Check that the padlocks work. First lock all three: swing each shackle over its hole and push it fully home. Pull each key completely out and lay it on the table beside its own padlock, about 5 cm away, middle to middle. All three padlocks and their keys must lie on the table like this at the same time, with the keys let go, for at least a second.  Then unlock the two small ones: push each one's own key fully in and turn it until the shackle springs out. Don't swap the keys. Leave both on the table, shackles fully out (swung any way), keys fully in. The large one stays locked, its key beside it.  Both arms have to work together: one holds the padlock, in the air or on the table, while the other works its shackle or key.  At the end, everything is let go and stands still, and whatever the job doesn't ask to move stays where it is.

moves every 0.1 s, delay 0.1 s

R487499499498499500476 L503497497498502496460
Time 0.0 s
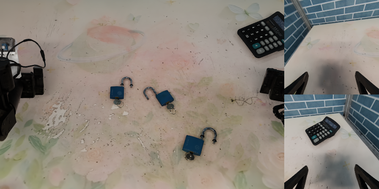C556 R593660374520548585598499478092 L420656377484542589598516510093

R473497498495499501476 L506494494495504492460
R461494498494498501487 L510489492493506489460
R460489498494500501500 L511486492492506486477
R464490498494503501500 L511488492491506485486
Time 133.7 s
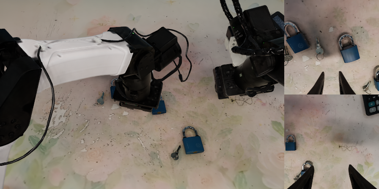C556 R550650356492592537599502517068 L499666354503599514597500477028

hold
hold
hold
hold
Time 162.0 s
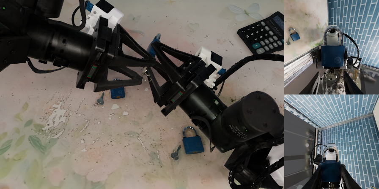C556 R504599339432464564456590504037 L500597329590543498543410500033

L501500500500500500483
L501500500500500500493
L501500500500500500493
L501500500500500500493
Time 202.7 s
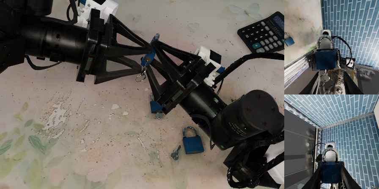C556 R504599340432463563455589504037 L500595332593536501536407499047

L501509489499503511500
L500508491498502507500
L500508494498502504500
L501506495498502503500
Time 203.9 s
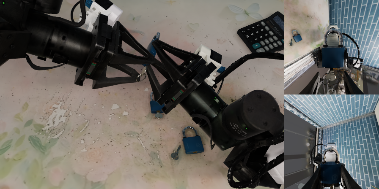C556 R504598340432463563455589504037 L500597330589545499545411499047

hold
hold
hold
hold
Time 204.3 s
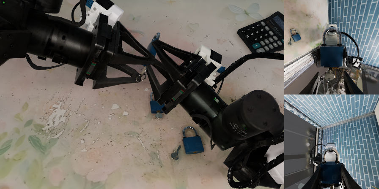C556 R504599340432463563455589504037 L500597330590544498544410499047

L500502501500499501468
L500503502500499501468
L500503502500499500483
L500503502
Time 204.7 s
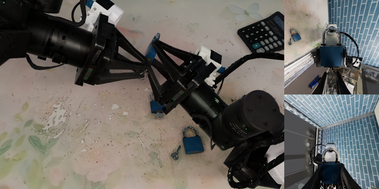C556 R504599340432463563455589504037 L500597330590544497544410499019

L500503502
L500503502
R499500499500499499490 L500503503501500501507
R499500498500498499490 L500503503501502501500
R498500495500497499490 L500503507500503501500
R496499491500496499490 L501503510499504501500
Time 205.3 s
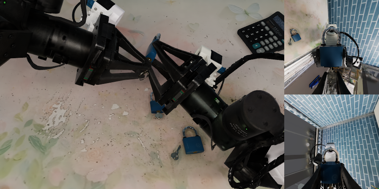C556 R505599340432463563455589504037 L501597330590544496544410497019

R495497485502496500490 L501502515498502500500
R493497480504496501490 L500502519497501500500
R490496474503494499490 L500504523500499502500
R487493470502491497490 L500503528504498504500
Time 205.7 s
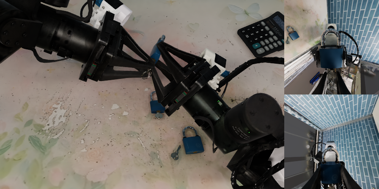C556 R507600340435464567455589503037 L502598331590543488543410499019

R485490471503489497490 L499501528507496504500
R483492470506490497490 L498502531506492503500
R481496472508492498490 L497504533504487503500
R480496474505492497490 L498506533507486503500
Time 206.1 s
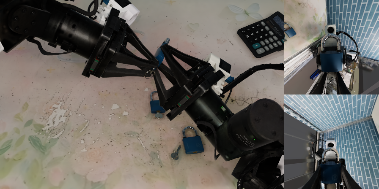C556 R508599337438465570454589503037 L503597330589542481542409499019

R479495476503491496490 L500508533511485504500
R479495477502491497490 L499509534513483503500
R479493478502491499490 L499507535515482501500
R479491479504489498490 L500505535513483502500
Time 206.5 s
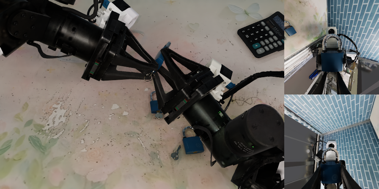C556 R508600337440467573455589503037 L503598329589542482542409501019

R479490481506489497490 L501502536511485504500
R481490484508487498490 L500501535510487504500
R481490486508485499490 L498500532509489503500
R481490486508484499490 L497500530509490503500
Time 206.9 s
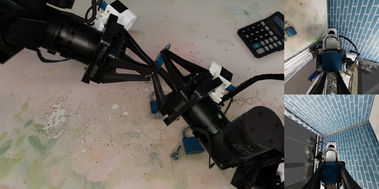C556 R508600337441468574455589503037 L503598329589542484542409501019

R481490484508484499490 L496500528509491503500
R481490483507485500490 L497500527508491502500
R481491482506486500490 L497500526507491502500
R481491482506486500490 L496501526507491503500
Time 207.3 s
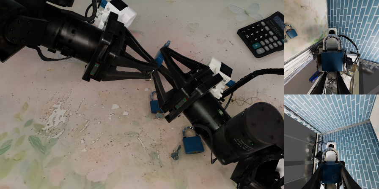C556 R508600338439467572456590504037 L503598330590542485543410499019

R481491481506486500490 L497501526507491503500
R481491481506486500490 L497501526507491503500
R481492482505487500490 L497501526507491503500
R481492482505487500490 L497501526507491502500
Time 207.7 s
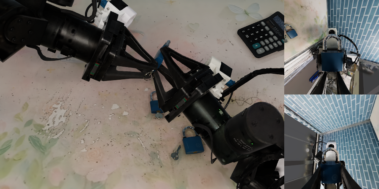C556 R508600338439466572456590504037 L503598330589542485543410499019

R482492486504486493490 L496501521509492509490
R483493490502485488490 L495500517510493514504
R483493491502485487490 L495500516510493515500
R482497491499485482490 L493503513510493519500
R482503493497486477490 L491509511510494524500
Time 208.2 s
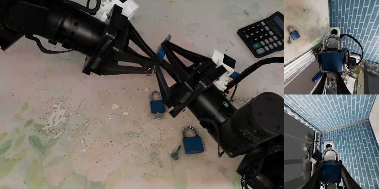C556 R508597338435470569461592503037 L504595331586549488549413495019

R484505494496487473490 L492510509510496528500
R485507494495488470490 L491511508510497529500
R484511494496488476490 L489514505507497523500
R485513494497489483490 L488516502504497517500
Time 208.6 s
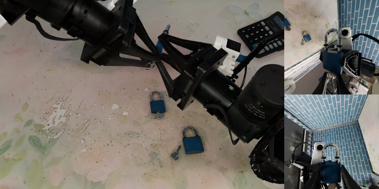C556 R507595340427489567482598496037 L504593332573568496567427487019

R487512495499491492490 L490515499501497508500
R491506498500494498490 L492509500500497502500
R492502499501495500490 L494506502501497500500
R493498498502496501490 L497502501
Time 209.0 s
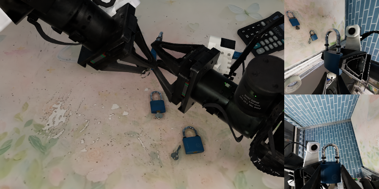C556 R505599339423496563488599492037 L502597331569572496571431488019

R494495499502497502490 L498499501
R495494499502497502490 L498498501
R495495499502497502490 L498498501
R495495498502497502490
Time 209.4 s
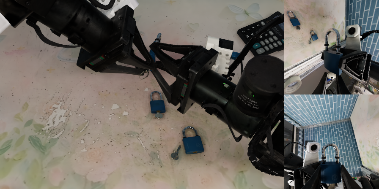C556 R505600339422496562488599492037 L502597331569572497571431488019

R497495498
R498497499
R499497499
R499498499
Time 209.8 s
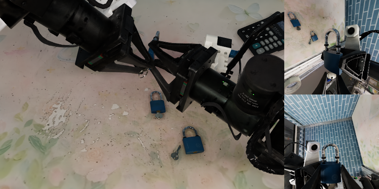C556 R504599339421494561487599493037 L501597331570571498571430488019

R499498499
R499498499
R499498499
R499498499
R499498499
hold
R500498499
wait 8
L500501500500500500520
L500500500500500500520
L497497499500500501513
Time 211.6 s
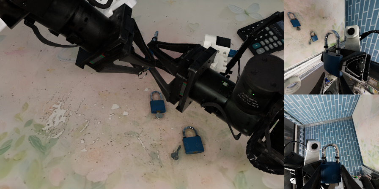C556 R504598339420492560486599494037 L501597331570571498571430488037

R501502502 L494493500
R506508502 L488488500
R512513502 L482484500
R513520507499501494490 L473488501503501503500
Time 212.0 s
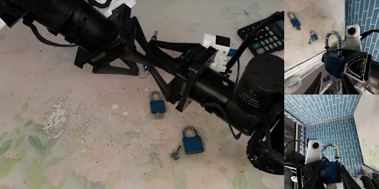C556 R504597338420492559486599494037 L500596331570571498570430487037

R512527511499500489490 L466497501506502506500
R505535518499500482490 L458506500509504510500
R498543521498499476490 L452509499513505512500
R494542520497499477490 L455510497512505512500
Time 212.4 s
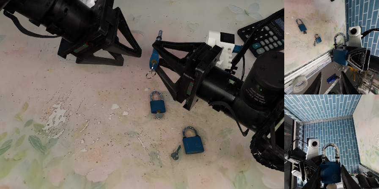C556 R505600340417495556492600497037 L493595335568573502572433482037

R493540520497499477490 L454513500513505513500
R493539520498499476490 L454517504514506514500
R495536520498500478490 L459517504512504513500
R496538521498500477490 L458517505513505514500
